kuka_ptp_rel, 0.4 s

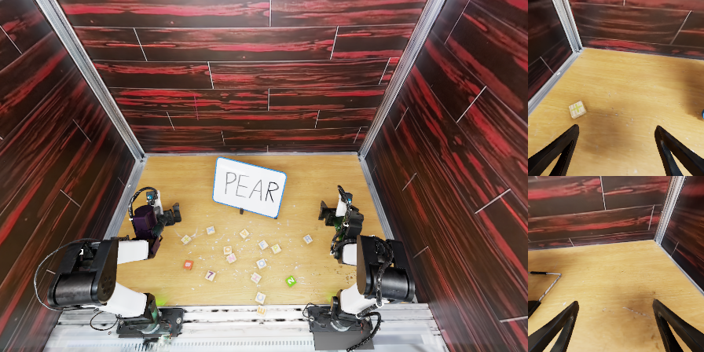R joints -11 90 18 56 -9 2, 377 -344 107, 95 -2 -30, -4 -100 -6, 94. L joints 3 89 23 40 -3 -3, 384 334 86, 88 11 -45, 13 -99 3, 93. Camera -102 -57 908, 61 -1 -79, -1 -100 0

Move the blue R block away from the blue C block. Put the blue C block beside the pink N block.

R: PTP_REL {A1 3.25, A2 -10.65, A3 2.95, A4 -22.41, A5 3.52, A6 -4.27}
R: GRIP(76.3)
L: PTP_REL {A1 -7.93, A2 -9.38, A3 -1.26, A4 -13.80, A5 -6.56, A6 -1.88}
L: GRIP(79.2)
